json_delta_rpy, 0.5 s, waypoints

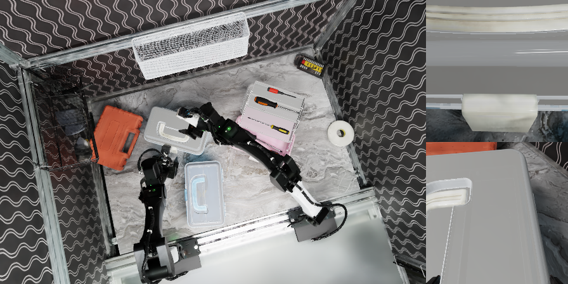R 512 129 128, 40 72 -56, 84 -53 -9, 77. L 393 233 73, 61 -33 -72, -50 -87 -2, 61. Camera 212 85 1246, 17 -4 -98, -26 -97 0

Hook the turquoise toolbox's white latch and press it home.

{"right": {"position": {"x": -6.8, "y": 3.1, "z": -3.0}, "rotation": {"roll": -1.2, "pitch": 0.6, "yaw": -1.6}, "grip": 0.76}, "left": {"position": {"x": 1.0, "y": -1.8, "z": -6.8}, "rotation": {"roll": -0.9, "pitch": 0.6, "yaw": -0.9}, "grip": 0.67}}
